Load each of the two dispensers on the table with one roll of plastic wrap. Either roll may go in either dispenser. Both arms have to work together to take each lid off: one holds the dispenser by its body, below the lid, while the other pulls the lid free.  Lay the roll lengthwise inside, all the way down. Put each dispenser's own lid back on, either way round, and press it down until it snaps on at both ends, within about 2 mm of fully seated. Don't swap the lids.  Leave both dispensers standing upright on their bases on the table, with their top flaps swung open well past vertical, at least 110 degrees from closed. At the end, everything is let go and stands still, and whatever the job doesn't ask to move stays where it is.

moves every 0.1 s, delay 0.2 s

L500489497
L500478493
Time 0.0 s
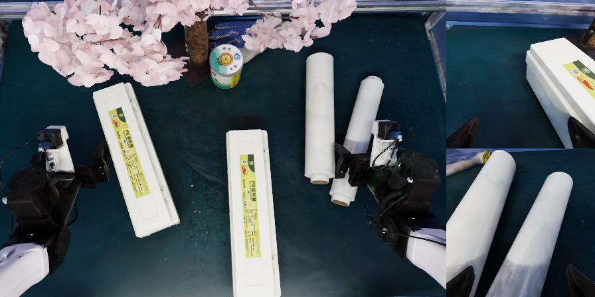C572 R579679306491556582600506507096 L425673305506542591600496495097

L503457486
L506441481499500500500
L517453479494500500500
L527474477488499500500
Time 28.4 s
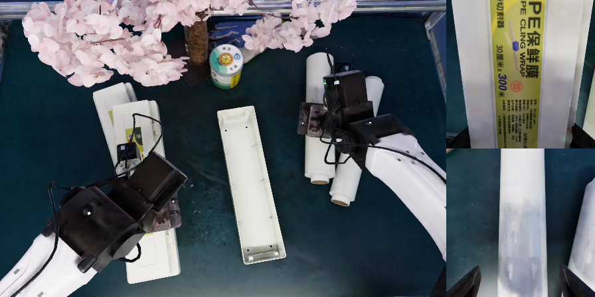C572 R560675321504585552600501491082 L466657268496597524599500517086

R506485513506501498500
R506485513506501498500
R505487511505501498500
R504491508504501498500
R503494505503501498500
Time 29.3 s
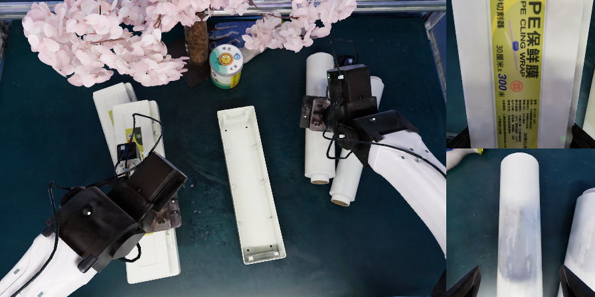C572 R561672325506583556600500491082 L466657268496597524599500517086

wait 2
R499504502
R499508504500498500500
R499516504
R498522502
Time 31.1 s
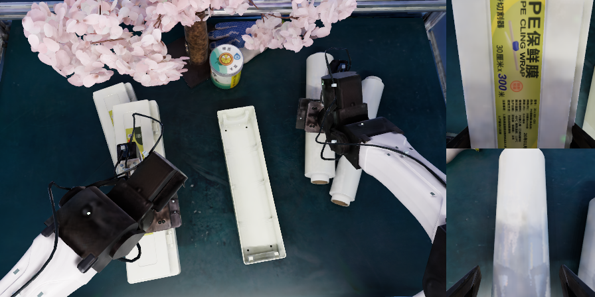C572 R560679328505581559600500491082 L466657268496597524599500517086

R500514492496499501500
R500514492496499501500
R500512492497499500500
R500508495
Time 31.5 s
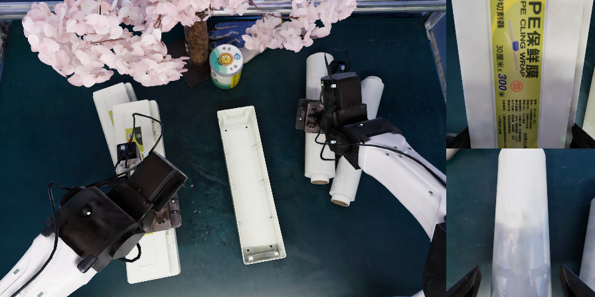C572 R561680327505581558600499492082 L466657268496597524599500517086

R499503498
hold
hold
hold
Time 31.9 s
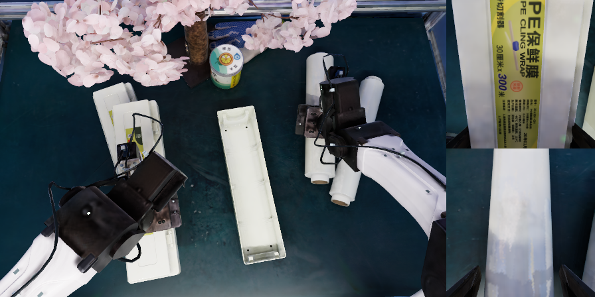C572 R561683326505583556600499492082 L466657268496597524599500517086

hold
R500500500500500500460
R500500500500500500460
R500500500500500500460
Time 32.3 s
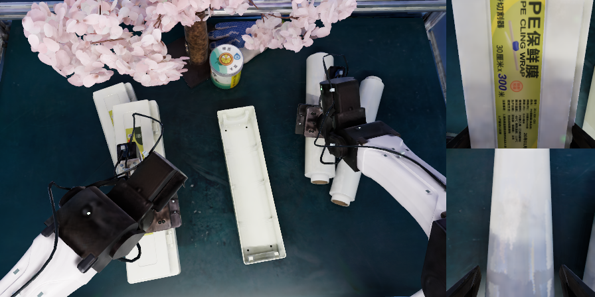C572 R561683326505582557600499492074 L466657268496597524599500517086

R500500500500500500460
R500500500500500500460
R500493499
R500487498501500500490
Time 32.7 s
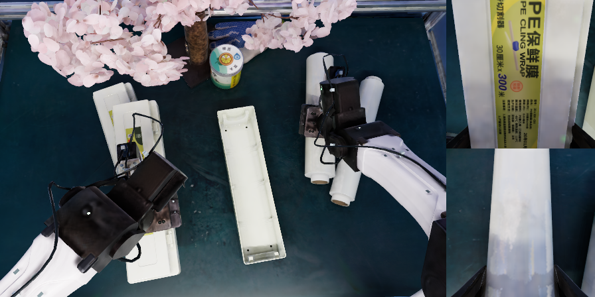C572 R561683326505582557600499492066 L466657268496597524599500517086

R500474495503500500490
R500461493504500500490
R500446489504500500490
R500431488506501500490
R499426493508501500490
R496422501511501501490
R495428512515501502490
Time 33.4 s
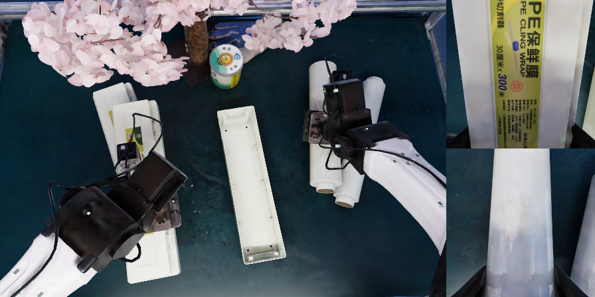C572 R562680318506587549600497493066 L466657268496597524599500517086

R495432518517501503490
R496437518517502503490
R496441518517502503490
R496442520518502503490
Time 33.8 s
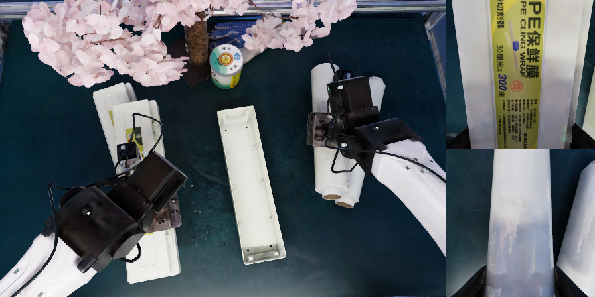C572 R562674315507589546600496494066 L466657268496597524599500517086

R495442522519502503490
R495442523519502503490
R495442524520502503490
R495442524520502503490
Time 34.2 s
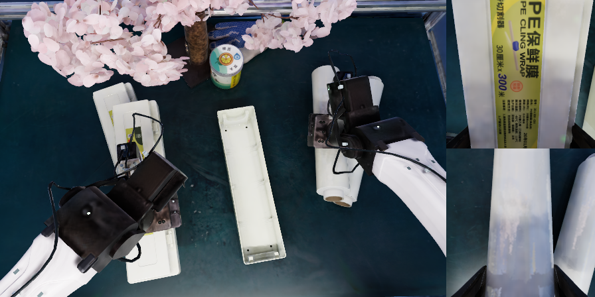C572 R562674314507589544600495494066 L466657268496597524599500517086

R495446523519501503490
R498457519516501502490
R500475513510502501490
R502493506504501500490
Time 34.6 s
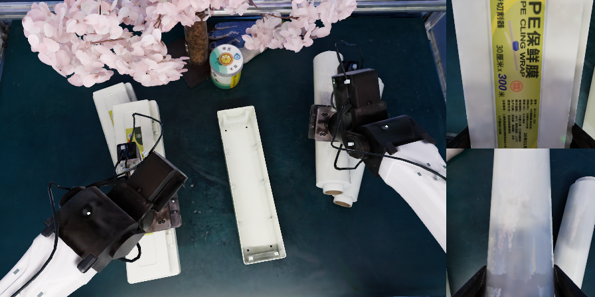C572 R560664317505584553600499493066 L466657268496597524599500517086

R501504501
R501507500
R501506500
R494505492
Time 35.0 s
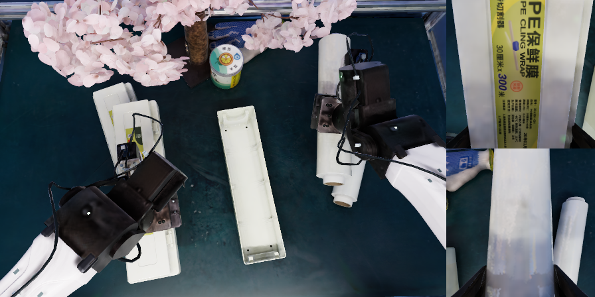C572 R561658320505580560600500492066 L466657268496597524599500517086

R487503484498497499490
R478501473498495499490
R472499463497494500490
R473496460498494500490
R474496462498495500490
R475499464497496499490
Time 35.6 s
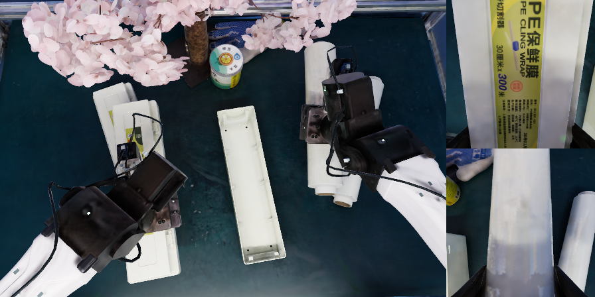C572 R553658314501580559600499498066 L466657268496597524599500517086

R476504466496497498490
R474507467495497498490
R473508468495497498490
R475508470495497498490
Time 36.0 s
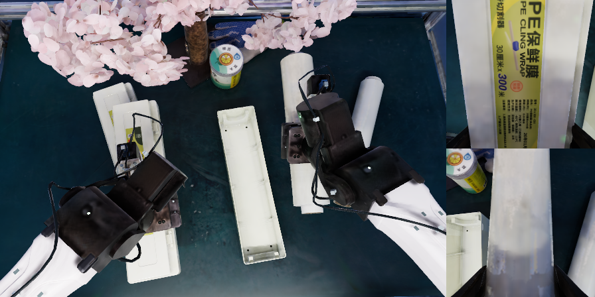C572 R541654305496580560600501506066 L466657268496597524599500517086

R474506472496498498490
R474505474497498497490
R476504477497498497490
R485503485498500497490
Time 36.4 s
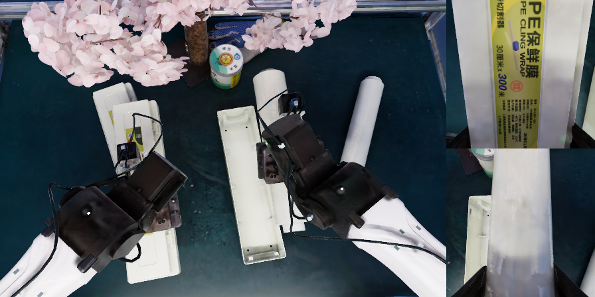C572 R529655297491581558599501513066 L466657268496597524599500517086

R490506490498502497490
R493509493498503496490
R493512492498502495490
R492513491498501495490
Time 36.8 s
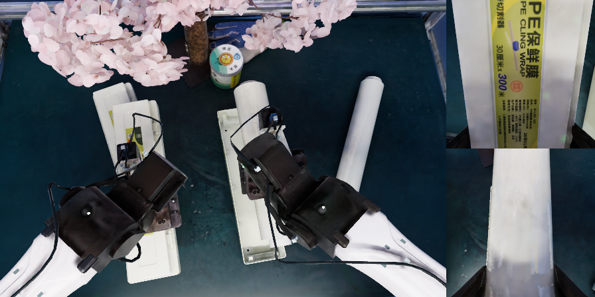C572 R522655291488581557599503517066 L466657268496597524599500517086

R495511493498502495490
R498511495498502495490
R500512497498503495490
R501512497499503495490
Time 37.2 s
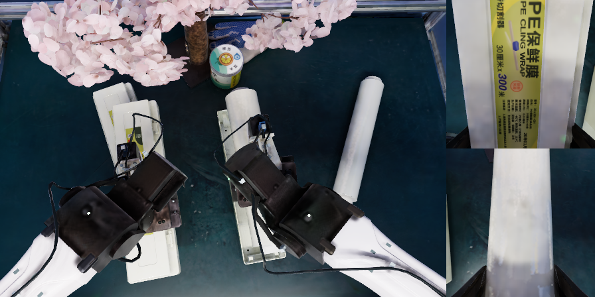C572 R518657288488582556598503517066 L466657268496597524599500517086

R501511497499502496490
R501510497499502496490
R502511498499502495490
R503512498499502495490
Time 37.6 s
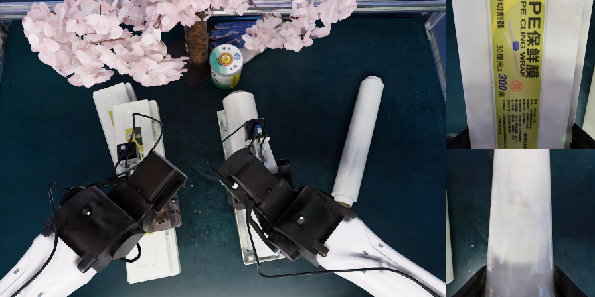C572 R516658287488582556599503517066 L466657268496597524599500517086

R504512499499502495490
R505511500499502495490
R505511500499502495490
R506511500499501495490
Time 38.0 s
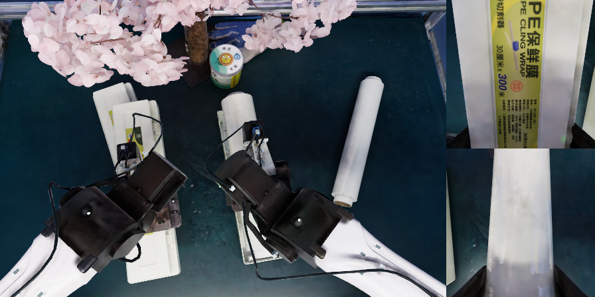C572 R515658287488582556599503516066 L466657268496597524599500517086

R506511500499501495490
R505510499499501495490
R505508498499501496490
R504506498499500497490
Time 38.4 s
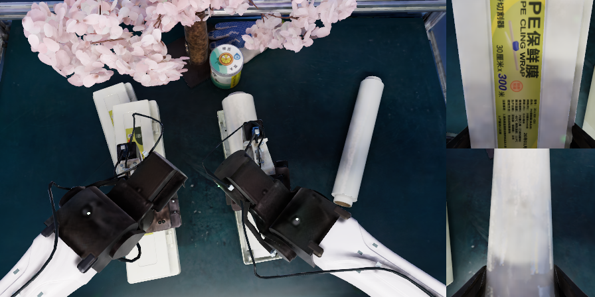C572 R516659287490582556599502516066 L466657268496597524599500517086

R504504497
R503503497
R503503498
R502501498
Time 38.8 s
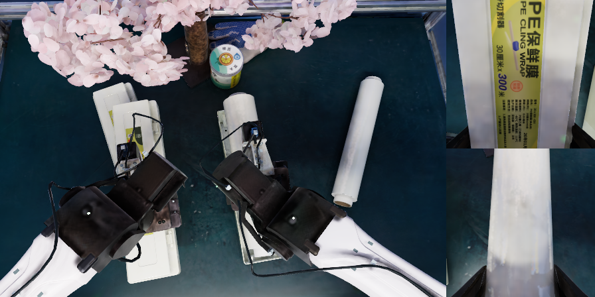C572 R516660287491582557599500515066 L466657268496597524599500517086

R502501498
R501504498
R500507498
R499510499
R497511500
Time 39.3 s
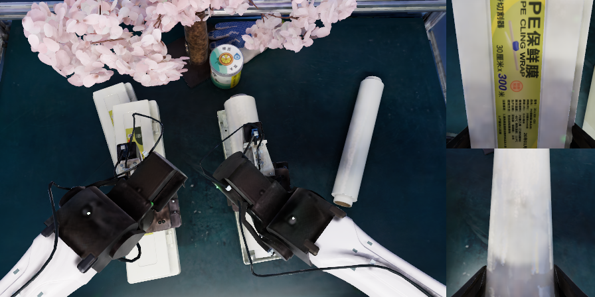C572 R517661287492583556599499515066 L466657268496597524599500517086

R496510502
R495508503
R494507503
R494507503
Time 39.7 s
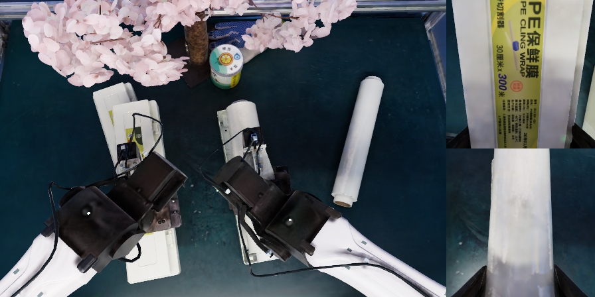C572 R517665286494584555599497516066 L466657268496597524599500517086

R494505503
R495504503
R495502504
R496501504
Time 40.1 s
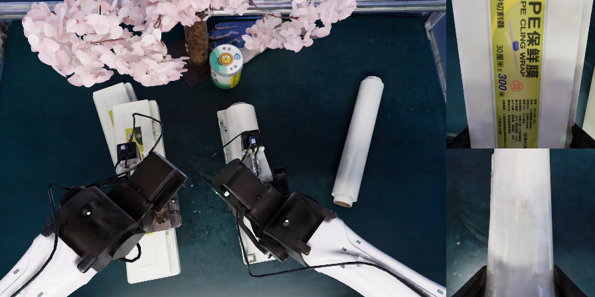C572 R517667285493583555599497516066 L466657268496597524599500517086

R496501503
R497501503
R497501502
R497500502
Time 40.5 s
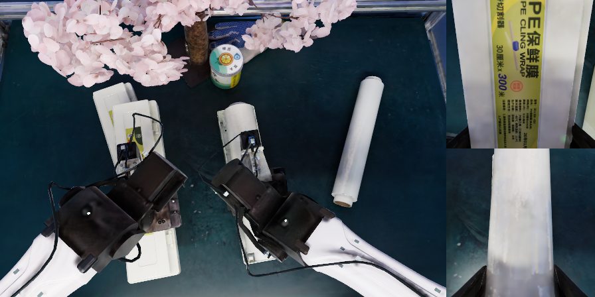C572 R516668286493583555599498516066 L466657268496597524599500517086

R497500502
R498500502
hold
hold
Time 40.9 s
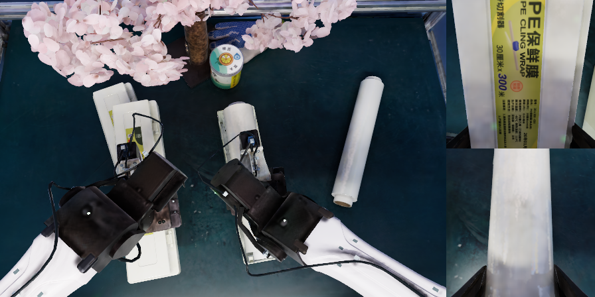C572 R516668286492583556599498516066 L466657268496597524599500517086

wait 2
R500502500
R500505500
R500510500
R501515500
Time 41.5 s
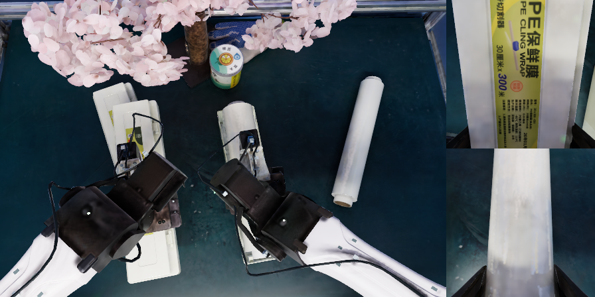C572 R516668286492583556599499516066 L466657268496597524599500517086

R501518500
R500517500
R499510501
R498507502
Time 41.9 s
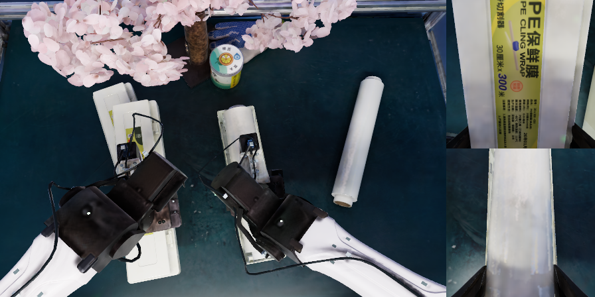C572 R516673286493583555599498515066 L466657268496597524599500517086

R498506502
R498509501
R499510500
R500511499
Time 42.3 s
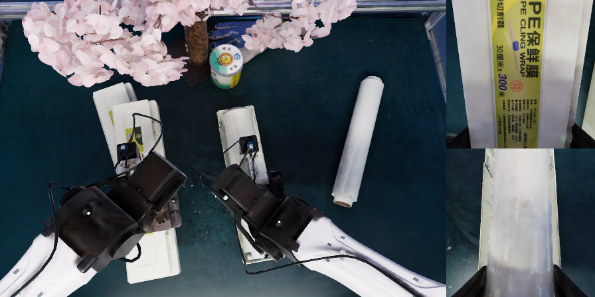C572 R516675286492582556599499515066 L466657268496597524599500517086

R500512498
R501512498
R501512497
R501511496
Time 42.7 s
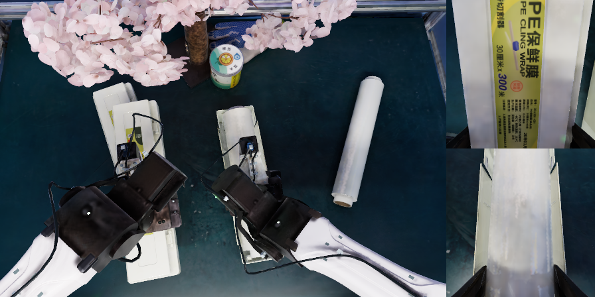C572 R516676287492581558599499515066 L466657268496597524599500517086

R502510496497500499490
R502510496497500498490
R502510496497500498490
R502510496497500498490
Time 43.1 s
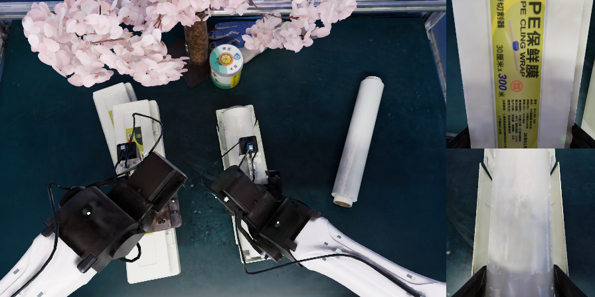C572 R515677287491581558599500515066 L466657268496597524599500517086

R502509496497499499490
R502507496497499499490
R502506495497499499490
R502506495497499499490
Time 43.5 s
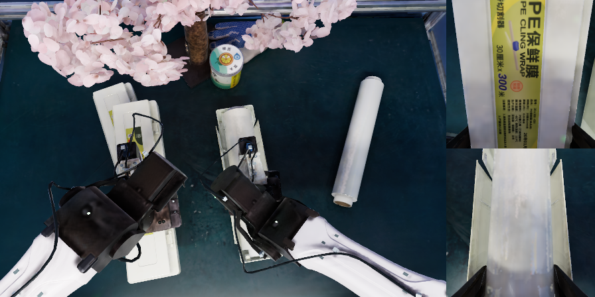C572 R515677287492581558599499514066 L466657268496597524599500517086

R502506496497499499490
R502506496497499499490
R502505496497499499490
R502504496
R502503496
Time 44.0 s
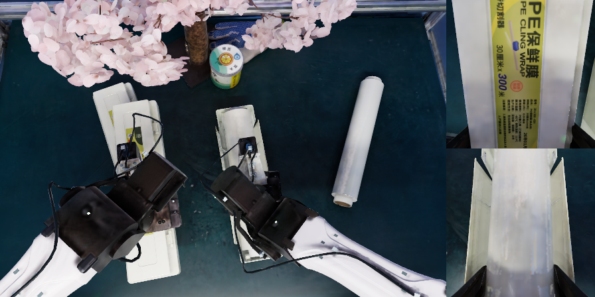C572 R515678287492581558599499515066 L466657268496597524599500517086

R502503496
R502503497
R502502497
R502502497
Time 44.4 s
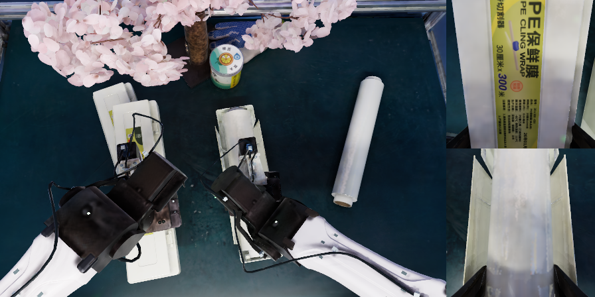C572 R515678287492582557599500515066 L466657268496597524599500517086

R502502498
R502501499
hold
hold
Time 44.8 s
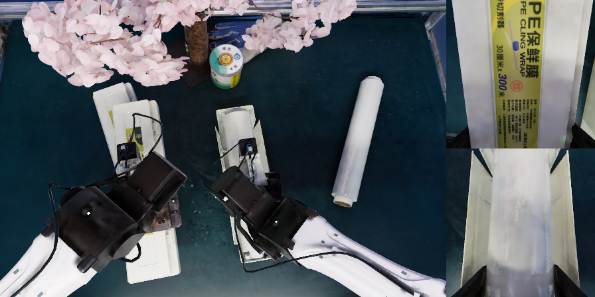C572 R515679286492582556599500515066 L466657268496597524599500517086

R501500500500500499514
hold
hold
R501500500500500499491
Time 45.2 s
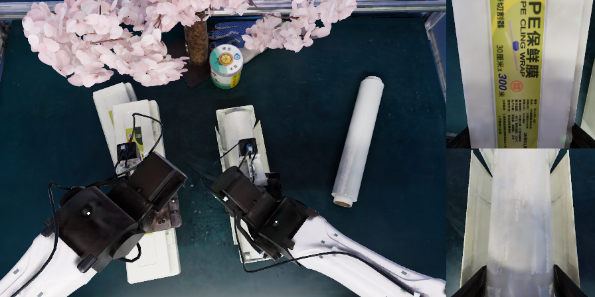C572 R516679286492583556599500515072 L466657268496597524599500517086

R501500500500500499491
R501500500500500499495
hold
hold
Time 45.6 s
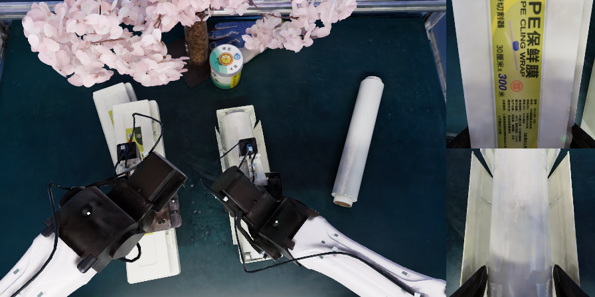C572 R516679286492582556599500515068 L466657268496597524599500517086

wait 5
R501496500
R501491501
R500481501
R500473502
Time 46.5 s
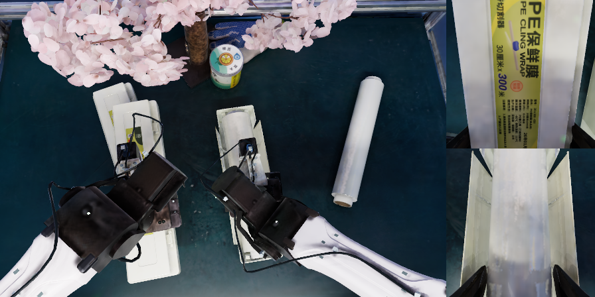C572 R516679286492583556599499515068 L466657268496597524599500517086

R499466503
R499461503
R500460498504501503500
R501461492505501504500
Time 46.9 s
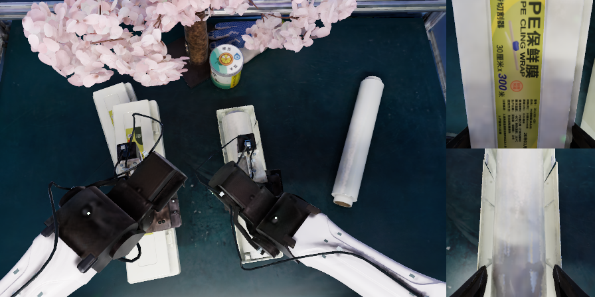C572 R516674287494584554599497516068 L466657268496597524599500517086

R503472478508500504500
R502481467511500505500
R504491460512501505500
R505496460513503506500
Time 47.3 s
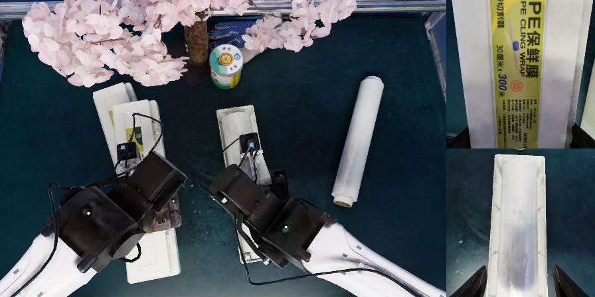C572 R517665282493582557598496517068 L466657268496597524599500517086

R503494465515504508500
R503492467515505509500
R503491467516505510500
R504491467516506510500
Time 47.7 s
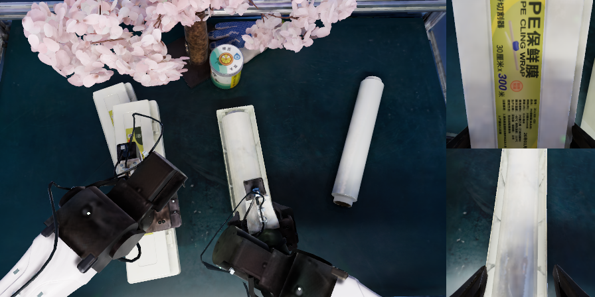C572 R519667266492576564597493521068 L466657268496597524599500517086

R506493466515506509500
R508494466514507509524
R510495469513507509524
R512495473512507508512
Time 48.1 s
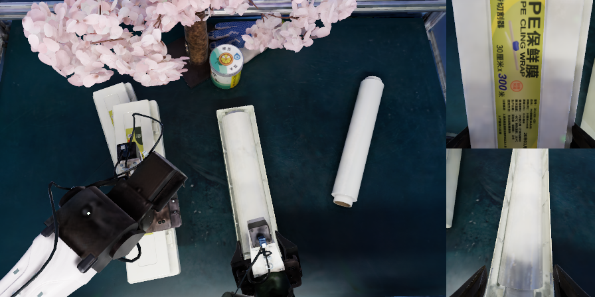C572 R519666253487567573597493523074 L466657268496597524599500517086

R513496479511508507500
R511497490508508505500
R510499492507507504500
R508497493506505505500
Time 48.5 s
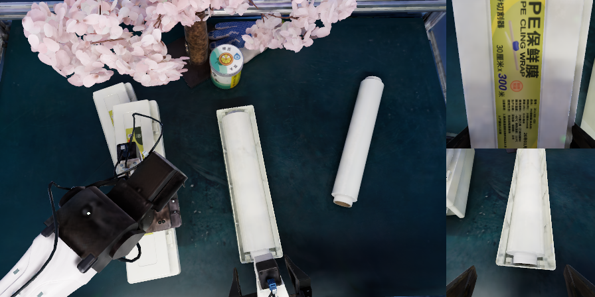C572 R520666242485559579598496522092 L466657268496597524599500517086

R505496490506503505500
R504496492506503505500
R504496494505503504500
R503495495505503504500
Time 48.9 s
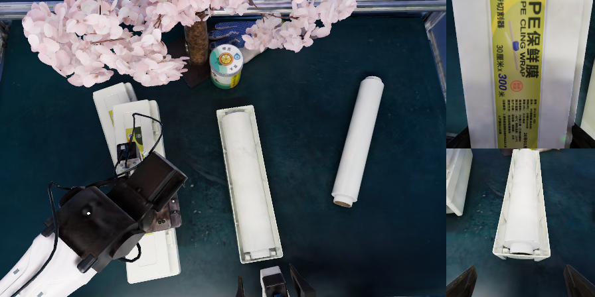C572 R522667238486555582598496519092 L466657268496597524599500517086

R502494495504503504500
R501494494504502504500
R500494495504502504500
R500494498503502503500
